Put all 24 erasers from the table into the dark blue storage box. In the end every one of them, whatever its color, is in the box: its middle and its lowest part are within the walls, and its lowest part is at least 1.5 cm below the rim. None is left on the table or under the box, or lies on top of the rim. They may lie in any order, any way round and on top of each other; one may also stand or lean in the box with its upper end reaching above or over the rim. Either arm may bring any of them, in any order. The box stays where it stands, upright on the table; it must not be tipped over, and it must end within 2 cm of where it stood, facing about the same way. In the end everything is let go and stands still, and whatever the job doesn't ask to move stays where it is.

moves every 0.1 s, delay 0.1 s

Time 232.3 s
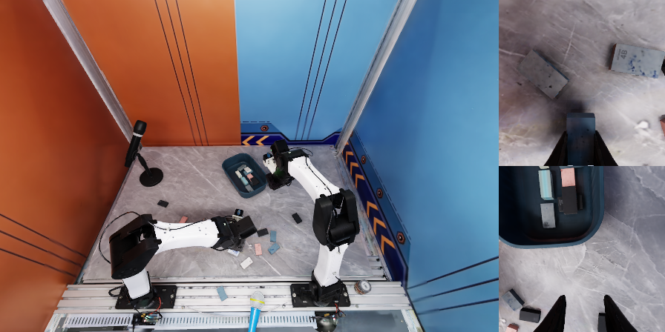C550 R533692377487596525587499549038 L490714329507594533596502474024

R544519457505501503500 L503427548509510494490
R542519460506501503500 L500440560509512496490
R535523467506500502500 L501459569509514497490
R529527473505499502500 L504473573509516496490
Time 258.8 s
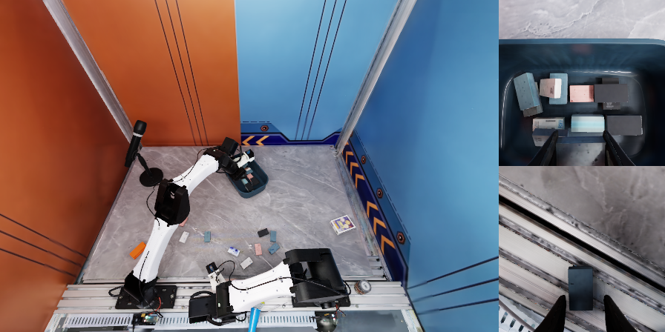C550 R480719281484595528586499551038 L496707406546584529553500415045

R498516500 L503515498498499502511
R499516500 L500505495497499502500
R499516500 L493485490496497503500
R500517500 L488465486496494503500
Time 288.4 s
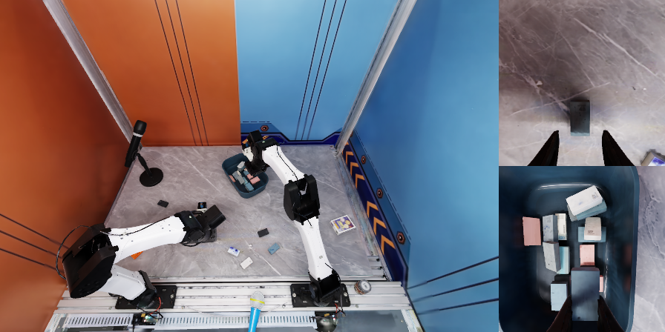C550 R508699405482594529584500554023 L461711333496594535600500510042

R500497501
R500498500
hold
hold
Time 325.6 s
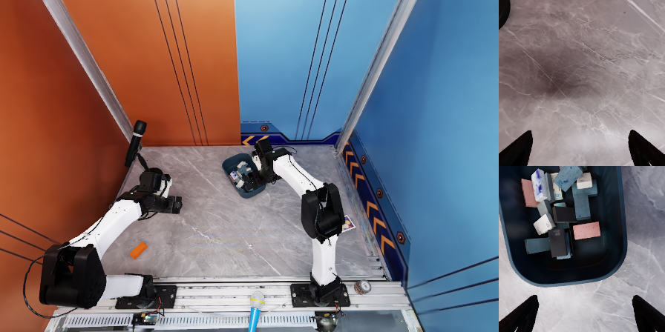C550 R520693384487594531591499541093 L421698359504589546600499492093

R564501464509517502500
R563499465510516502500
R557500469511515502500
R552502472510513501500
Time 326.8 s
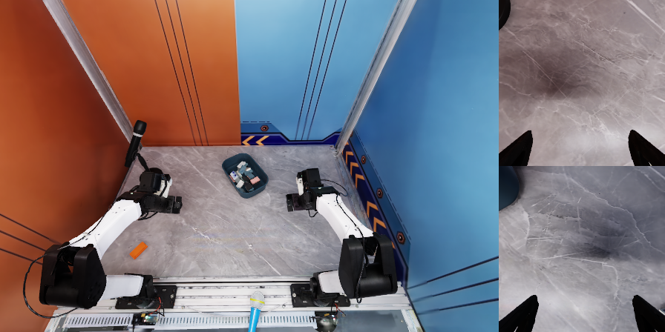C550 R556698362496590543599499512093 L421698359504589546600499492093

R500497499
R500498499
hold
hold
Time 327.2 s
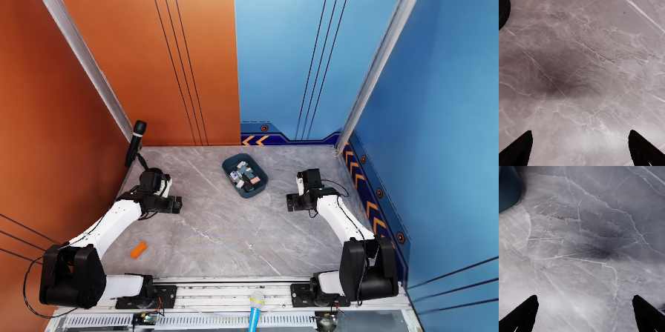C550 R556698362496589545599498512093 L421698359504589546600499492093

hold
hold
hold
hold
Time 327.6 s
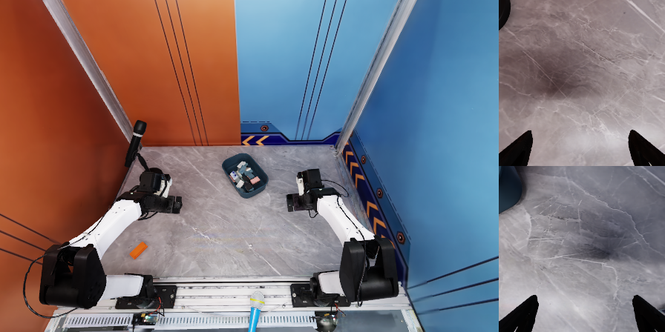C550 R556698362496589545599499512093 L421698359504589546600499492093

hold
hold
hold
hold
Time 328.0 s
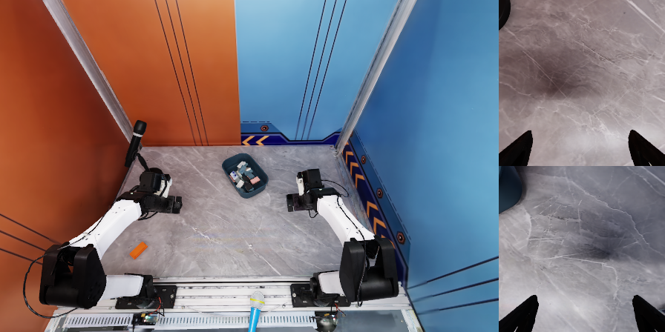C550 R556698362496589545599499512093 L421698359504589546600499492093

hold
hold
hold
hold
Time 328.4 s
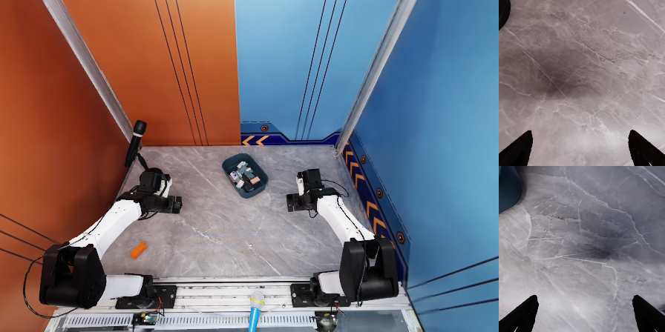C550 R556698362496589545599499512093 L421698359504589546600499492093

done
